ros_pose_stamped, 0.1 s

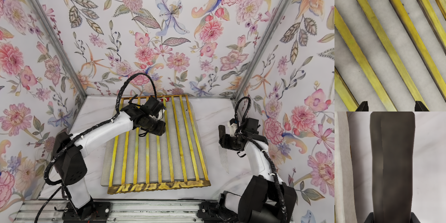R 287 -343 128, 50 20 -84, -5 -96 -26, 31. L 327 -7 183, 34 -33 -88, -42 -89 17, 50. Camera -126 -41 842, 66 -1 -75, 0 -100 1
right_pose: {position: {x: 0.2874, y: -0.3427, z: 0.1283}, orientation: {x: -0.958, y: 0.060, z: -0.252, w: 0.122}}
right_gripper: {position: 0.0312}
left_pose: {position: {x: 0.3267, y: -0.0073, z: 0.1826}, orientation: {x: 0.951, y: -0.190, z: 0.206, w: 0.133}}
left_gripper: {position: 0.0504}

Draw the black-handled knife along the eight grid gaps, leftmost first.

right_pose: {position: {x: 0.2982, y: -0.3033, z: 0.1683}, orientation: {x: -0.935, y: -0.060, z: -0.293, w: 0.189}}
right_gripper: {position: 0.0000}
left_pose: {position: {x: 0.3338, y: -0.0191, z: 0.2210}, orientation: {x: 0.901, y: -0.289, z: 0.238, w: 0.218}}
left_gripper: {position: 0.0533}
